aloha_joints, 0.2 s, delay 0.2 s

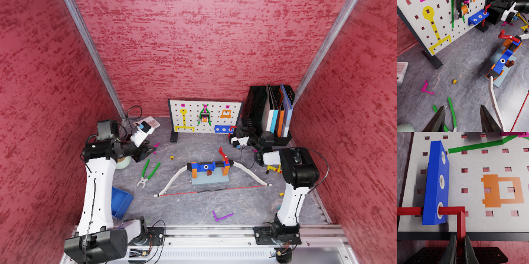R joints 3 117 54 61 -33 -89, 515 -186 157, 81 59 -3, 3 1 100, 9. L joints 12 70 79 -66 40 45, 290 255 295, 55 -54 -64, -71 -70 -1, 44. Camera -111 64 879, 63 -2 -77, -1 -100 2
[0.208, 1.226, 1.387, -1.149, 0.696, 0.778, 0.46, 0.057, 2.034, 0.946, 1.064, -0.571, -1.558, 0.10]

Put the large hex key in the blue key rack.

[0.208, 1.226, 1.387, -1.149, 0.696, 0.778, 0.45, 0.061, 2.100, 0.923, 1.210, -0.556, -1.552, 0.00]
